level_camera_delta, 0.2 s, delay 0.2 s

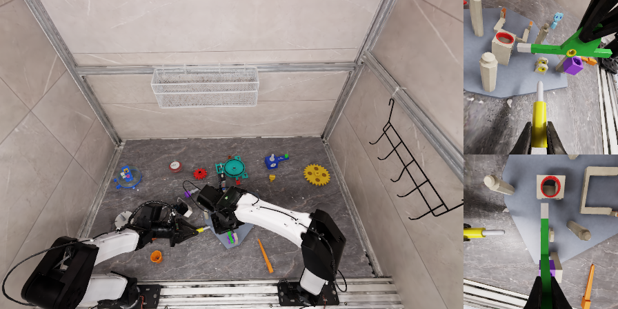R -24 777 307, -6 99 15, 94 0 33, 10. L -151 834 305, 88 47 12, 34 -41 -85, 13. Camera 896, -1 77 64, 100 1 0

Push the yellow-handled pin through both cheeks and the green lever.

R505508503500502498490 L529522501490506495487
